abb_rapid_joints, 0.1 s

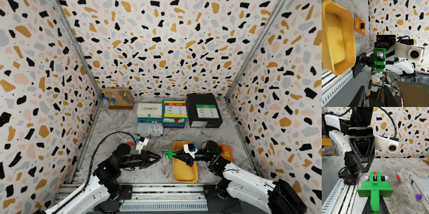R joints 39 57 16 36 -50 -3, 139 -25 217, 2 100 -5, 100 -2 -1, 11. L joints -43 34 26 -10 36 -77, 118 61 230, 17 -95 -26, 1 -26 97, 27. Camera -100 59 905, 63 -2 -78, -1 -100 2
T_ROB_R: MoveAbsJ [38.8,56.7,16.5,36.1,-49.6,-2.7], vmax, fine, tool0;
T_ROB_R: g_MoveTo 10.5;
T_ROB_L: MoveAbsJ [-43.1,34.2,26.0,-10.4,35.9,-76.7], vmax, fine, tool0;
T_ROB_L: g_MoveTo 27.4;

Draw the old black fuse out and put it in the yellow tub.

T_ROB_R: MoveAbsJ [38.6,56.2,15.0,36.6,-49.3,-3.2], vmax, fine, tool0;
T_ROB_R: g_MoveTo 0.0;
T_ROB_L: MoveAbsJ [-43.7,34.2,25.2,-8.6,36.4,-77.2], vmax, fine, tool0;
T_ROB_L: g_MoveTo 27.5;
